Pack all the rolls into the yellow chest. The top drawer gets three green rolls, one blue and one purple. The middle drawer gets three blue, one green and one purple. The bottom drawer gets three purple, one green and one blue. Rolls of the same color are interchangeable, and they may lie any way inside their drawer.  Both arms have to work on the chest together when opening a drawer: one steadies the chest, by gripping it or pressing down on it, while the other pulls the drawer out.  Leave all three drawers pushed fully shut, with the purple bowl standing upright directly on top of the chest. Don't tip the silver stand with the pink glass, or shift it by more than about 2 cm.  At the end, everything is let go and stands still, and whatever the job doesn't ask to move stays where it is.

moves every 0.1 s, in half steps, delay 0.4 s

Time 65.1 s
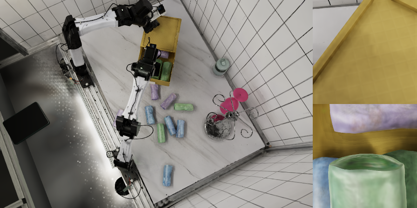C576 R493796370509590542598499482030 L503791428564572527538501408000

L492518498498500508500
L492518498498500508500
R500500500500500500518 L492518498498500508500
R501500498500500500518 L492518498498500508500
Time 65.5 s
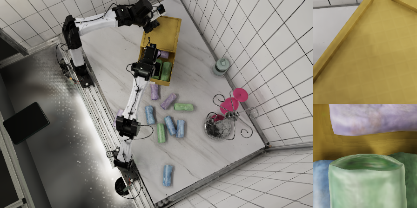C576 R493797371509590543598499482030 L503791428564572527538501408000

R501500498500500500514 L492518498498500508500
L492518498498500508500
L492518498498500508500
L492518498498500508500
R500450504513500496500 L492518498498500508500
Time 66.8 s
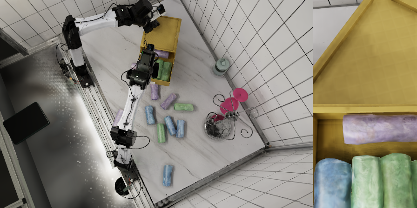C576 R492781365513580558598497482046 L503791428564572527538501408000

R506534458572494487500 L492518498498500508500
R516554508565494486500 L492518498498500508500
R525556557560492484500 L492518498498500508500
R524518584548492486500 L492518498498500508500
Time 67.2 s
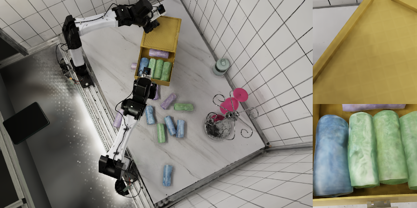C576 R490786344517567572598499479060 L503791428564572527538501408000

R522492576537494490500 L492518498498500508500
R515462555530496490500 L492518498498500508500
R509460536523496494500 L492518498498500508500
R503476524513496496500 L492518498498500508500
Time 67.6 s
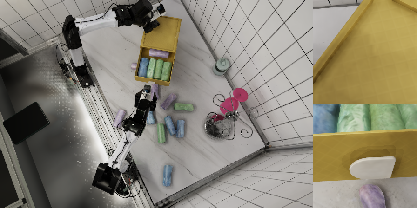C576 R491802340518550585598500479060 L503791428564572527538501408000

R502490519507496499500 L492518498498500508500
R501498516 L492518498498500508500
R502500514 L492518498498500508500
R501500512 L492518498498500508500
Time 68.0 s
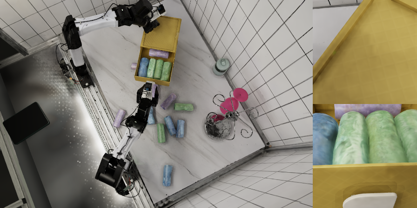C576 R493800346519538590598498480060 L503791428564572527538501408000

R502496510 L492518498498500508500
R504490506 L492518498498500508500
R503490504 L492518498498500508500
R502496501 L492518498498500508500
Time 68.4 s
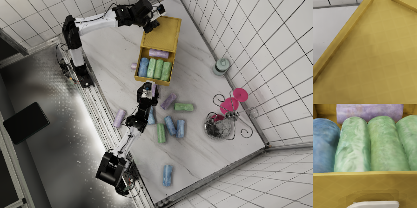C576 R493801347518537591598499481060 L503791428564572527538501408000

L492518498498500508500
L492518498498500508500
L492518498498500508500
R507502522 L492518498498500508500
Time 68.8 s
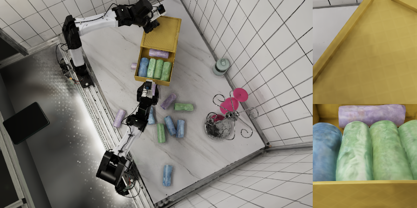C576 R493800348517536592598499482060 L503791428564572527538501408000

R511502544 L492518498498500508500
R516502582 L492518498498500508500
R519500604 L492518498498500508500
R521496621 L492518498498500508500
R518494624 L492518498498500508500
R520496620 L492518498498500508500
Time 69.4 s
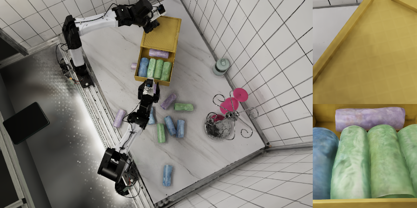C576 R495800352517536591598499482060 L503791428564572527538501408000

R517498616 L493518496498500508500
R513502597 L493518496498500508500
R506508580 L493518496499500506500
R501514555493504501500 L493518496498500508500
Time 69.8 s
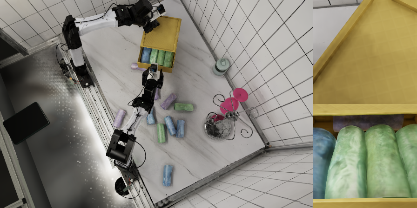C576 R499800372516536592598500482060 L503791428564572527538501408000

R498516539493504501500 L493518496498500508500
R494518521493502501500 L493518496498500508500
R493520510493502501500 L493518496498500508500
R492520507494502499500 L493518496496500507500
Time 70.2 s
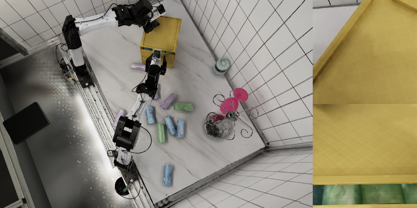C576 R503798388517534593598499482060 L503791428564572527538501408000

R492520507 L493518496496500507500
R492520507 L493518496498500508500
R492520507 L493518496498500508500
R492520507 L493518496496500507500
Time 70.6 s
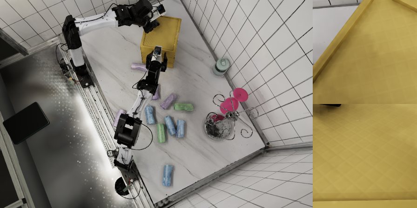C576 R504798391518535592598499481060 L503791428564572527539501408000

R493518505 L493518496496500507500
R493518505 L493518496496500507500
R493520505 L493518496496500507500
R493520505 L493518496496500507500
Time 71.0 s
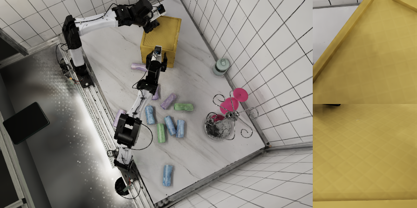C576 R503798391518535592598499481060 L503791428564572527539501408000

R493518505 L493518496496500507500
R493518505 L493518496496500507500
R485524463498500499506 L493518496496500507500
R476528420500500500506 L493518496496500507500
R473580417 L493518496496500507500
R480590438508500497500 L493518496496500507500
R501556507519500494500 L493518496496500507500
R513542554519500494500 L493518496496500507500
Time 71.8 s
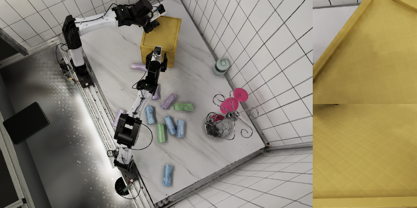C576 R503801389518536591598499481064 L503791428564572527539501408000

R515520571513500496500 L493518496496500507500
R513490567513500496500 L493518496496500507500
R504468540511500497500 L493518496496500507500
R500470518508500497500 L493518496496500507500
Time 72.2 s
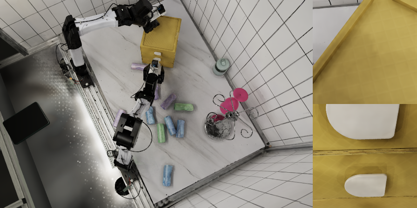C576 R500818382518539590598500481065 L503791428564572527539501408000

R496488503 L493518496496500507500
R497494501 L493518496496500507500
R498494499 L493518496496500507500
R497494501 L493518496496500507500
